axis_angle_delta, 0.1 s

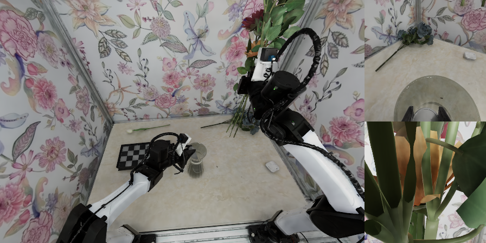R 389 -187 579, 98 -14 17, -14 -99 2, 3. L 314 20 231, 51 -82 -28, -84 -54 4, 26. Camera -78 71 832, 69 -2 -72, -7 -100 -3

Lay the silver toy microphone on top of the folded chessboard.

right position: 0.0 0.0 0.0; rotation: -0.52 0.85 0.01 0.1; gripper: 0.0
left position: 0.1 0.0 0.2; rotation: -0.96 0.03 0.29 1.0; gripper: 0.0
